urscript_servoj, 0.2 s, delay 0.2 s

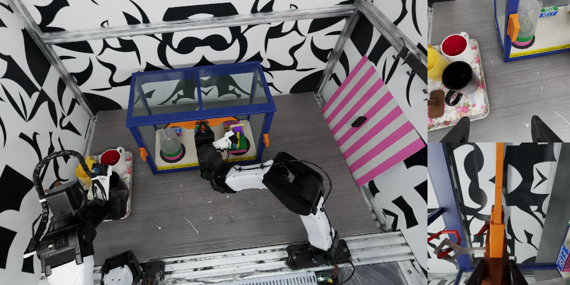R joints 52 120 69 51 51 90, 434 33 209, 100 2 0, 0 1 -100, 25. L joints 14 36 52 -62 16 18, 196 306 242, 71 -11 -70, -17 -99 -1, 60. Camera -93 30 889, 56 -4 -83, -10 -99 -3
servoj([0.9068, 2.0999, 1.2034, 0.8979, 0.8834, 1.5703]) # right
rq_move(187) # right
servoj([0.2432, 0.6259, 0.9038, -1.0799, 0.2838, 0.3111]) # left
rq_move(94) # left

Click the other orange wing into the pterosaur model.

servoj([0.8865, 2.1402, 1.2293, 0.9157, 0.8649, 1.5681]) # right
rq_move(255) # right
rq_move(93) # left
